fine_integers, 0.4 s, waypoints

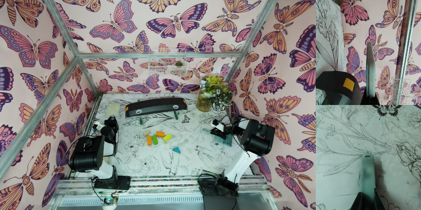R 355 -339 31, 25 66 -71, 94 -34 1, 19. L 365 371 165, 97 22 -3, 3 0 100, 3. Camera -118 43 898, 63 3 -77, 5 -100 1
35520,-33898,3069,-20937,-14698,-8778,1861,36529,37122,16504,11169,13948,13609,299

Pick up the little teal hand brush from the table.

33814,-31310,1922,-17418,-17250,-7407,0,36529,37122,16496,11195,13953,13614,0
